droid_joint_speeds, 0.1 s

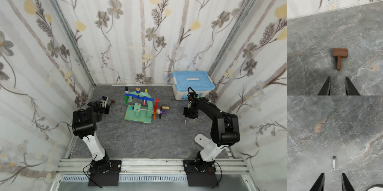R joints 3 99 69 -53 2 19, 329 -293 68, 11 -3 -99, -29 -96 0, 27. L joints 18 113 48 30 30 21, 459 371 41, 83 -25 -50, -31 -95 -4, 23. Camera -126 60 897, 63 0 -78, 0 -100 0

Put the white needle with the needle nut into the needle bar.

[0.00, 0.01, 0.01, 0.01, 0.00, 0.00, 0.72, 0.00, 0.00, 0.00, 0.00, 0.00, 0.00, 0.76]
